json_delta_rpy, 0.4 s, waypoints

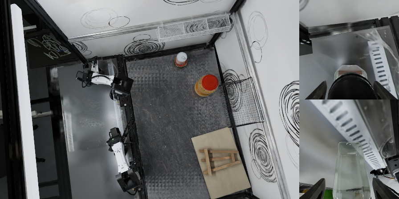R -95 -112 79, -22 -36 -91, 83 -56 2, 70. L -149 479 81, 11 54 -84, 98 -19 1, 70. Camera 139 -16 1537, 3 15 -99, 98 -18 0

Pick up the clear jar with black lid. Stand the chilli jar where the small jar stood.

{"right": {"position": {"x": -0.1, "y": -3.6, "z": -3.4}, "rotation": {"roll": -0.3, "pitch": 0.7, "yaw": 0.5}, "grip": 0.77}, "left": {"position": {"x": 0.7, "y": 2.6, "z": -16.2}, "rotation": {"roll": -1.6, "pitch": -0.2, "yaw": 0.5}, "grip": 0.77}}
